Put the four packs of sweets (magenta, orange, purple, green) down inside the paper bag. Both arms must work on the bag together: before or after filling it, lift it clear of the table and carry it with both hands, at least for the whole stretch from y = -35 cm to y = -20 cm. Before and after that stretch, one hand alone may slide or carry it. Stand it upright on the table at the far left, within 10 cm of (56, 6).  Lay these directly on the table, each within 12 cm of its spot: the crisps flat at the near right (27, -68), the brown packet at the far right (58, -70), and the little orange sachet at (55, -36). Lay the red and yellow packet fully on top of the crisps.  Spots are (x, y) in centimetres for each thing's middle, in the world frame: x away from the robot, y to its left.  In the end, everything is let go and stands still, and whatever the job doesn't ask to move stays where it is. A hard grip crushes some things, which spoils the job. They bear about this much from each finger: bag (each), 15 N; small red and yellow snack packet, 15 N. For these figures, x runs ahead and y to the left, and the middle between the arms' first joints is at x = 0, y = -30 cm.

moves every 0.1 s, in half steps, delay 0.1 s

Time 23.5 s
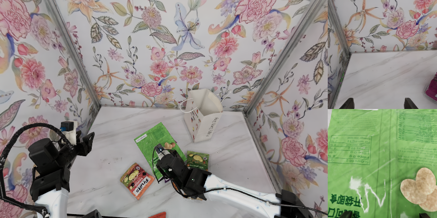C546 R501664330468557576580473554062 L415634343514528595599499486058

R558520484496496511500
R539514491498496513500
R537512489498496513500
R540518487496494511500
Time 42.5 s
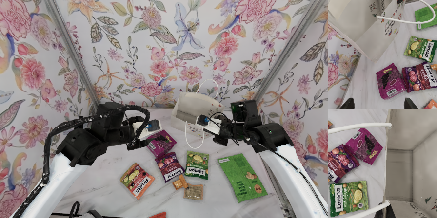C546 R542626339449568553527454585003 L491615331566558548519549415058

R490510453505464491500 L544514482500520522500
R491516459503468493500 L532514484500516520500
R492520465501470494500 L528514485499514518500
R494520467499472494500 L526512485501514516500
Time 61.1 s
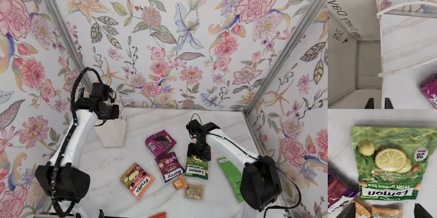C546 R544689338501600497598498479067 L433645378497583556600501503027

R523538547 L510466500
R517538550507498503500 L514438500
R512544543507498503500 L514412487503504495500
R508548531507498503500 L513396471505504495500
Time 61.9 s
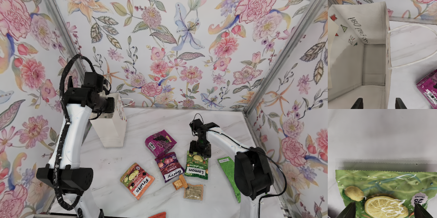C546 R548699347500600500597500477067 L431629375496581558600502505049

R503534495498498500495 L476422514528504495500
R501520496500498500495 L481418520532506496500
R502512498500498500495 L484416523536506496500
R503510495500498500495 L490426524534508496500
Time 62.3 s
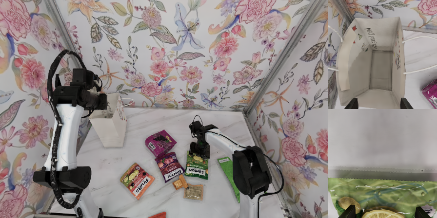C546 R548702347500600500597500477062 L423621377492576565600503508049

R503510493498498500495 L498430523532510494500
R503510493498498500495 L503430520532510494500
R503508493498498500495 L507430517532510494500
R501506496498498500495 L509430517530510495500
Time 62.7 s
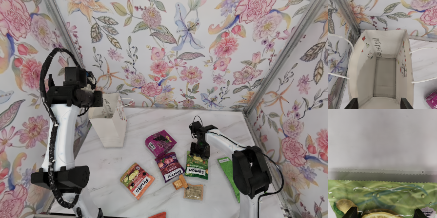C546 R549703346501600499597499478055 L419619379491572569600503509049

R502502498500500502495 L510430512530510497500
R500500500500500502495 L510432510528510497500
R500500500500500502495 L510430510528510497500
R500498498500500500495 L510432508528510495500
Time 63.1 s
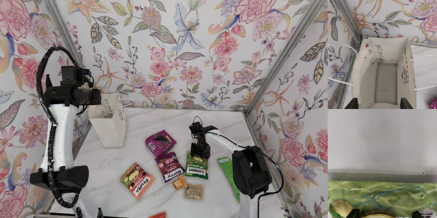C546 R549704346501600499598499478049 L417617381491569572599503510049

R500498498500500500495 L513434506526510495500
R500498498500500500495 L519436505526510495500
R500498500500500500495 L523438502524510496500
R500498498500500500495 L522440500522510496500
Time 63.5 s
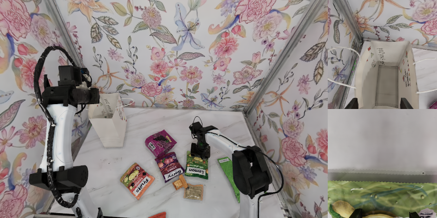C546 R549704346501600499598499478045 L416616382491567574599503510049

L524444498520510497500
L524444498520510497500
R500498498500500500508 L520446498520510497500
L515456495516508497500
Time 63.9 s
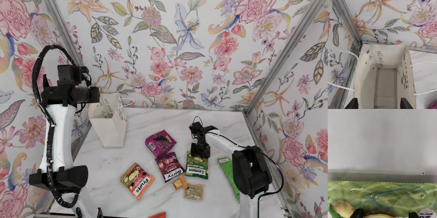C546 R549704346501600499598499478044 L417612382493564577600501508049

L511470496510504498500
L508486499
L503502504
L499514504
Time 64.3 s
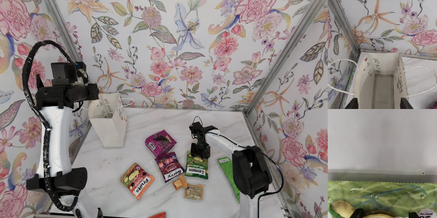C546 R549704346501600499598499478044 L418606381495558581600500506049

L499520504
L499520504
L499518504
L499518504
L499518504
L499518504
L500514502
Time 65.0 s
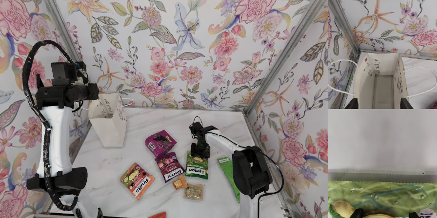C546 R549704346500600499598499478044 L418607382495559581600500506049

L500510500
L500506500
hold
hold
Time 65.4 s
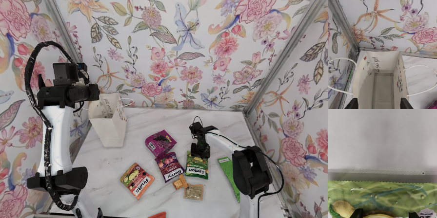C546 R549704346500600499598499478044 L419608382495560580600500506049

hold
R500490502 L511500492501500496515
R500482502 L525502483503500493515
R504476501 L545498466506500487508
R509472503 L558470451517500483500
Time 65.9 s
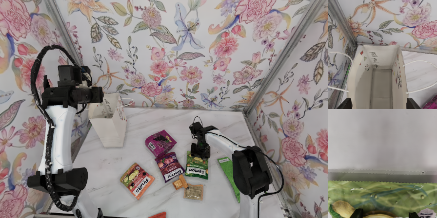C546 R549704346501600498598499478044 L422617381498567575600497505063

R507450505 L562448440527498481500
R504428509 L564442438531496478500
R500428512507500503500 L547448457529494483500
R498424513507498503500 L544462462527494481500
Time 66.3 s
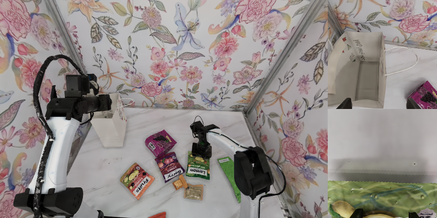C546 R550699346501600498597499478044 L434615370505562578599488503063

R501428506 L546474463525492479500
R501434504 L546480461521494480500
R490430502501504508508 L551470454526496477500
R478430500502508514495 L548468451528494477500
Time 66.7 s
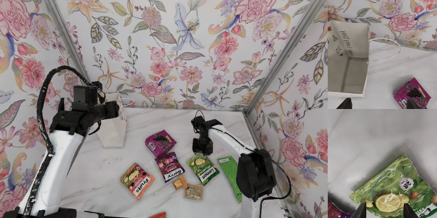C546 R549690346500600499598500478043 L443618364510559580598480503063

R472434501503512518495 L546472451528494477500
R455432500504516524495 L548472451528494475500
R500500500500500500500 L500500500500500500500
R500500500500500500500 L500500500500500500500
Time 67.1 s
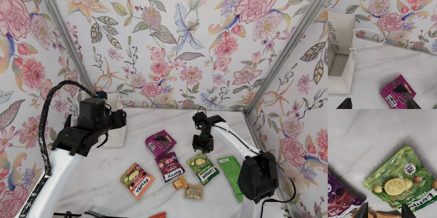C546 R546683346493600501596507473038 L452621355516554583596472499063

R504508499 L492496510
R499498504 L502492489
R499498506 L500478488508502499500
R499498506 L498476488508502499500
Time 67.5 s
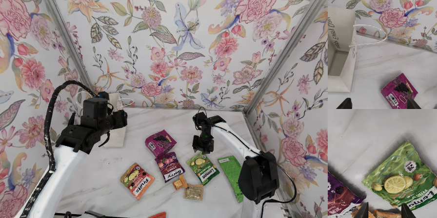C546 R547684345494600499596506473038 L450623358514557581596474502063

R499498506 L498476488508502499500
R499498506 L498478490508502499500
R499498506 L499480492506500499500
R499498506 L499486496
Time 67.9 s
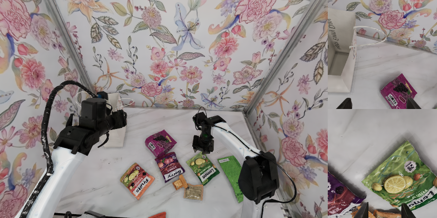C546 R547684345494600499596506473038 L450621357514555582596473501063

R499498506 L500494500
R499498506 L500496502
R499498506 L502496502
R501500504 L502496502
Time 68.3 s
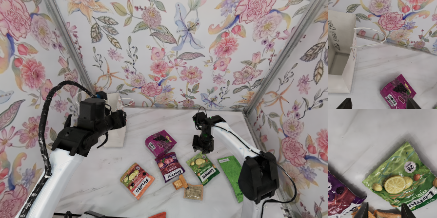C546 R547684346494600500596506473038 L450621356514555583596473501063

L500496502
R500506498 L500496502
R500506498
R501512496498484498531
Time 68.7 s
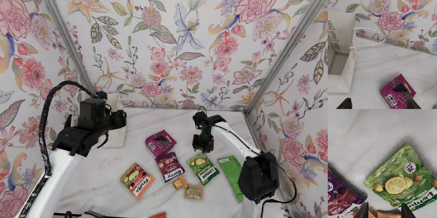C546 R547683346494600501596506474038 L450621356514555583596473501063

R505518493499468496531
R506524491499454496517
R506528489499448494500
R506530487499446494500 L498504502
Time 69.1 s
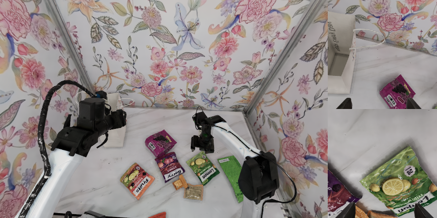C546 R547685345495600500599505490068 L450620357515554583596473501063

R506528489501444494500
R504530489501442496500
R504526489501442496500
R502524489501442496500
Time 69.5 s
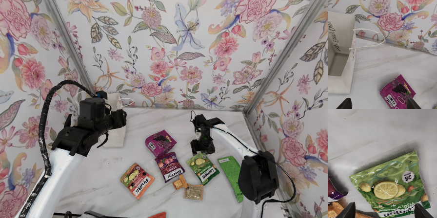C546 R549689344498600498599502517068 L450620357515554583596473501063

R502522489501442496500
R502528489501440496500
R504532489502440498500
R503540491502456500500
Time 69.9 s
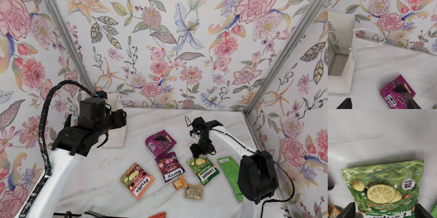C546 R549693343501600498590500543068 L450620357515554583596473501063

R499542496504472499500
R498538498504486501500
R496534501504492501500
R496530501503496504500
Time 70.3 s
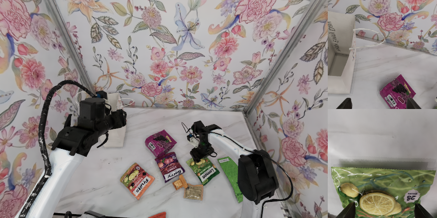C546 R550698342502600499585499553068 L450620357515554583596473501063

R496528499
R495530497
R497532494
R497534492
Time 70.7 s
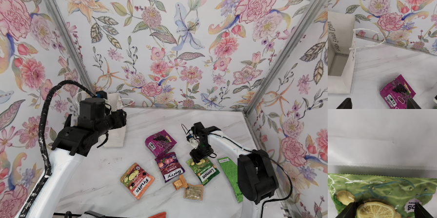C546 R550700343501600501584498554068 L450620357515554583596473501063

R497532492
R499526492496498501495
R497520492496498501495
R498516490496500501495
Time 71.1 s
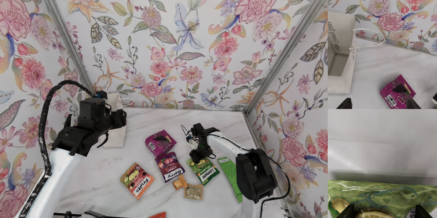C546 R550703343501600501584498554064 L450620357515554583596473501063

R498514490496500501495
R498514490496500501495
R498514490496500501495
R498514490496500501495
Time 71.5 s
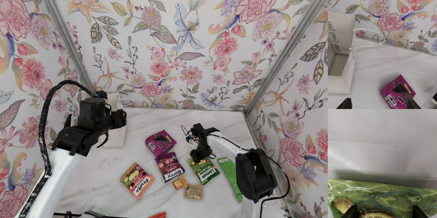C546 R550703343501600500584499554058 L450620357515554583596473501063

R499510492498500500495
R499504496498500502495
R498500498500500502495
R498498500500500502495
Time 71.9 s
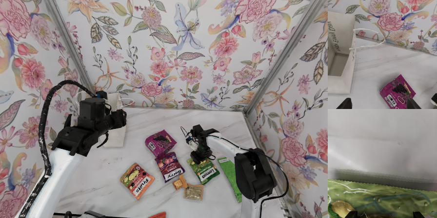C546 R550705342502600499584499555051 L450620357515554583596473501063

R498498500500500502495
R498498500500500502495
R498498500500500502495
R498498500500500502495
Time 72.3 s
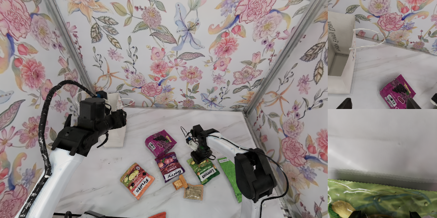C546 R550705342502600499584499555045 L450620357515554583596473501063

R498498500500500502495
hold
hold
R500498500500500500508
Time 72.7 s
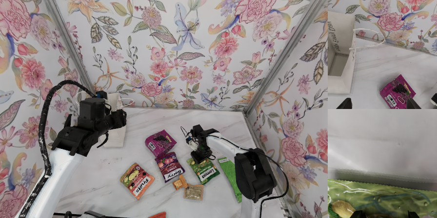C546 R550705342502600499584499555044 L450620357515554583596473501063

hold
hold
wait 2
R500492500 L505502495502500498500
R500484502 L509502492
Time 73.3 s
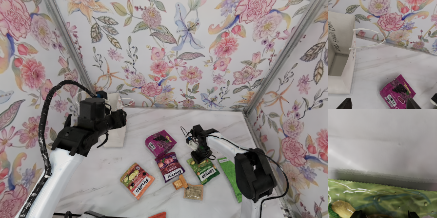C546 R550705342502600499584499555044 L450621357514555583596473501063

R500478510 L514500485505500493500
R500472522 L517490481510500490500
R500450522 L518484474514498487500
R503436516 L518480474516496485500
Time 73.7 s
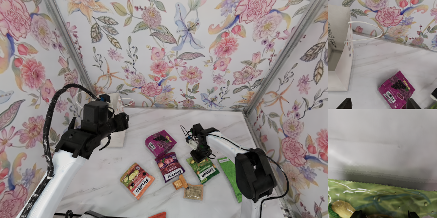C546 R548701344500600501584500555044 L453624354517555582596472498063

R507428503 L520480474515496483500
R509422494 L520482474515494483500
R501418492496508503500 L520484474515494481500
R490418490495518509500 L521484472515494481500
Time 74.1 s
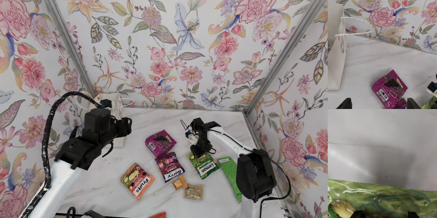C546 R548692346500600500583500555044 L458625350521550584594467496063

R478418488495530517500 L519484472517494481500
R467418488494538521500 L519484472517494479500
R457418487492544526500 L519484472517494479500
R449420489493548530500 L519484472517494479500
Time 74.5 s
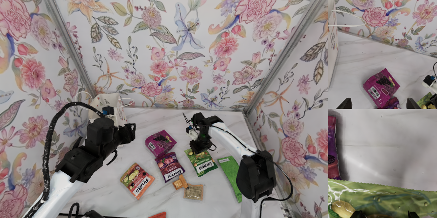C546 R543684345490599498590510543044 L463626344526545586592461493063

R443422488491550530500 L519484472517494479500
R435424487491550532500 L517484473516492477500
R427420491491550532500 L515484473516492477500
R421420492492550534500 L516486475516492477500
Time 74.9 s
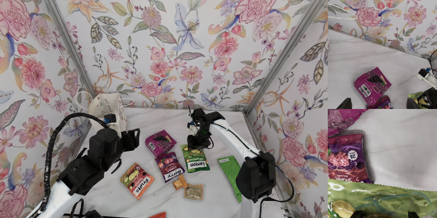C546 R534676345475597496595525521044 L468627339530538588589455489063

R422416496492550534500 L514486475516494475500
R422418498492552534500 L512486476516494475500
R421414502492552536500 L512484476516494475500
R420412506493552538500 L512482476514494475500
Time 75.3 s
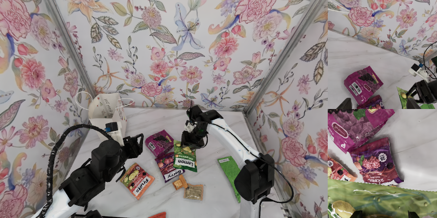C546 R523670343462593496593538496044 L472629334534531589584448485063

R419408510494552538500 L510482476514494475500
R417404515497550539500 L508486476512494476500
R420402516497550539500 L506488479512494478500
R422400520497550539500 L504486479512494478500
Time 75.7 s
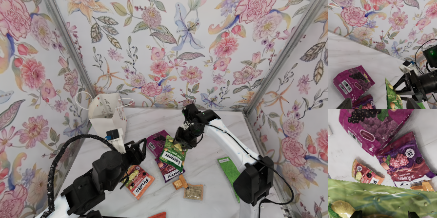C546 R512663344450586500583548472044 L475630329538524590580443481063

R429400523497550539500 L503484483510494478500
R437402525497546539500 L501484486509494480500
R451410523500538533500 L498482490507494482500
R459414521501534530500 L497486492505494485500
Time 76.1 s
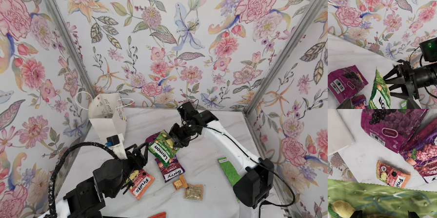C546 R503657345440580506569555452044 L477630326539518590576439479064

R463418521505528528500 L495488495504494487500
R467418518507524527500 L493488495504496489500
R470422515508522525500 L495490495504496489500
R476428512510516521500 L493490497503496491500
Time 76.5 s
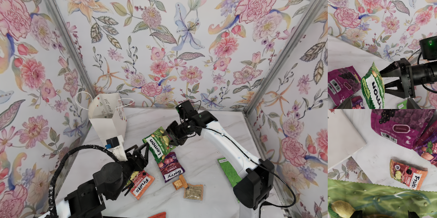C546 R500654347436576511558557442044 L478630325539515591575437479064

R480432512509514519500 L495490497503498491500
R480436512507514519500 L494490499501496494500
R480434514508516521500 L494492499501498494500
R478432512510514521500 L494492499501498494500
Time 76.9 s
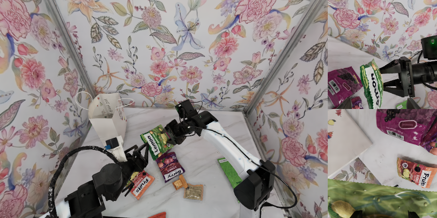C546 R498652348434574513552557437044 L478629325539514591574436478064

R481436509511510518500 L494492499501498494500
R487440506513506514500 L496494499
R491444506512504512500 L496496501
R493446505512504512500
